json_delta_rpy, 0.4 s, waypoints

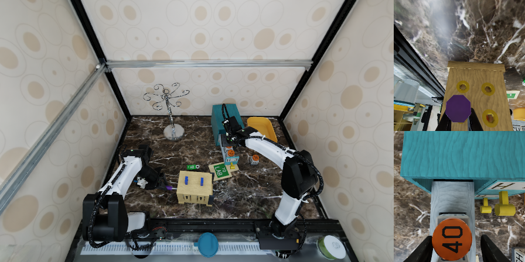R 418 -110 145, 55 3 -83, 10 -99 3, 54. L 161 217 119, -13 -51 -85, 99 -9 -10, 17. Camera -137 68 883, 65 0 -76, 0 -100 1

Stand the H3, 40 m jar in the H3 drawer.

{"right": {"position": {"x": -7.6, "y": -3.0, "z": 25.6}, "rotation": {"roll": 1.1, "pitch": -1.8, "yaw": -0.2}, "grip": 0.57}, "left": {"position": {"x": 0.1, "y": 0.8, "z": -0.4}, "rotation": {"roll": 0.0, "pitch": 0.1, "yaw": 0.1}, "grip": 0.00}}
